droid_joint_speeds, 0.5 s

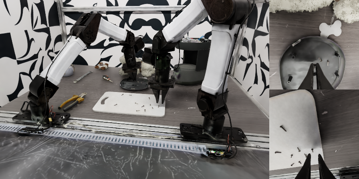R joints 46 88 50 -51 0 56, 171 -132 41, 0 0 -100, -19 -98 0, 17. L joints -30 139 116 -50 0 -36, 454 26 28, 22 -14 -97, 6 -99 16, 4. Camera -550 -138 393, 91 15 -39, 16 -99 0

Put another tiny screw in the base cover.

[0.02, 0.06, -0.09, 0.16, 0.00, -0.05, 0.83, 0.00, 0.00, 0.00, 0.00, 0.00, 0.00, 1.00]
